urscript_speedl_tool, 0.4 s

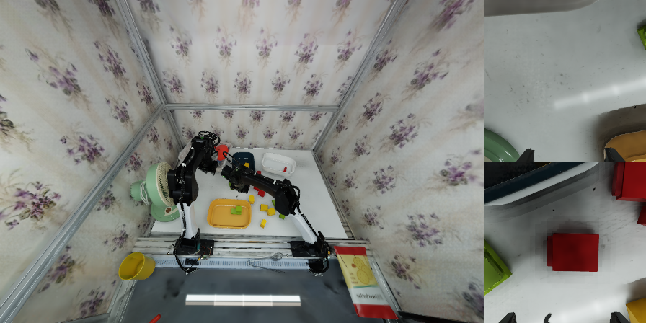R 8 788 470, 11 95 30, 94 -1 -33, 56. L -186 699 523, 1 100 0, 96 -1 -28, 43. Camera 854, 1 75 66, 100 -2 0

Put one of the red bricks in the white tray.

speedl(in_tool([0.001, 0.000, -0.001, 0.00, 0.02, 0.01]), a=5) # right
rq_move(92) # right
speedl(in_tool([0.000, 0.000, 0.000, 0.00, 0.00, 0.00]), a=5) # left
rq_move(133) # left
